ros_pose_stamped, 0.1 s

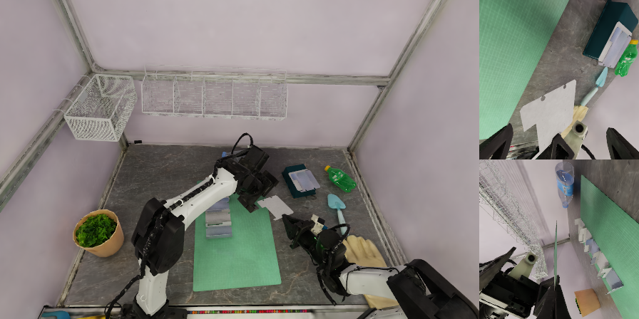R 312 -83 144, 79 60 -16, -29 13 -95, 1. L 366 -8 183, 25 -50 -83, 59 -60 54, 92. Camera -95 85 881, 66 1 -75, 7 -100 6
right_pose: {position: {x: 0.3120, y: -0.0834, z: 0.1445}, orientation: {x: -0.628, y: 0.430, z: -0.204, w: 0.616}}
right_gripper: {position: 0.0007}
left_pose: {position: {x: 0.3659, y: -0.0079, z: 0.1826}, orientation: {x: 0.894, y: 0.340, z: 0.027, w: 0.292}}
left_gripper: {position: 0.0920}

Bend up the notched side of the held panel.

right_pose: {position: {x: 0.3121, y: -0.0837, z: 0.1446}, orientation: {x: -0.589, y: 0.482, z: -0.149, w: 0.632}}
right_gripper: {position: 0.0000}
left_pose: {position: {x: 0.3697, y: -0.0161, z: 0.1668}, orientation: {x: 0.893, y: 0.342, z: 0.027, w: 0.290}}
left_gripper: {position: 0.0924}
